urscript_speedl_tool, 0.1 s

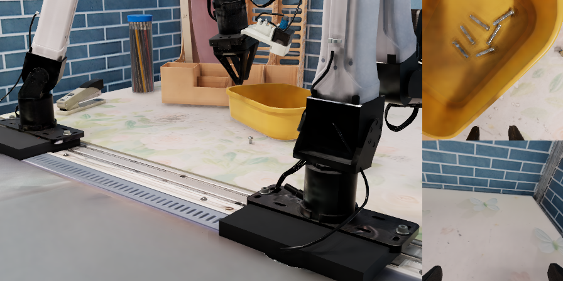R 392 174 849, 70 19 69, 72 -15 -68, 94. L 58 183 1024, 17 98 10, -43 16 -89, 23. Camera 296, 0 30 96, 100 0 0

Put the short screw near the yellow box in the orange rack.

speedl(in_tool([0.000, 0.000, 0.000, 0.00, 0.00, 0.00]), a=5) # right
rq_move(0) # right
speedl(in_tool([0.043, 0.128, 0.057, -0.08, 0.05, 0.20]), a=5) # left
rq_move(188) # left
